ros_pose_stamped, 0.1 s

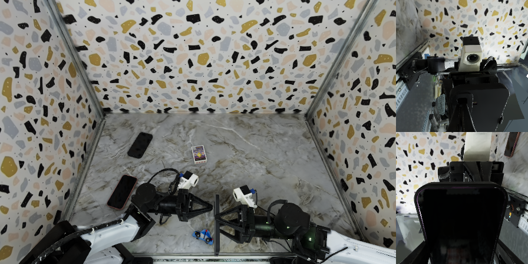R 71 -8 258, 10 99 -4, -2 -4 -100, 74. L 126 22 233, -10 -99 7, 1 7 100, 0. Camera -138 62 889, 65 -1 -76, 0 -100 1
right_pose: {position: {x: 0.0713, y: -0.0084, z: 0.2581}, orientation: {x: -0.720, y: 0.040, z: -0.029, w: 0.692}}
right_gripper: {position: 0.0739}
left_pose: {position: {x: 0.1258, y: 0.0223, z: 0.2331}, orientation: {x: 0.679, y: -0.036, z: -0.037, w: 0.732}}
left_gripper: {position: 0.0000}

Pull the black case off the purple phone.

right_gripper: {position: 0.0554}
left_pose: {position: {x: 0.1260, y: 0.0204, z: 0.2319}, orientation: {x: 0.680, y: -0.034, z: -0.039, w: 0.731}}
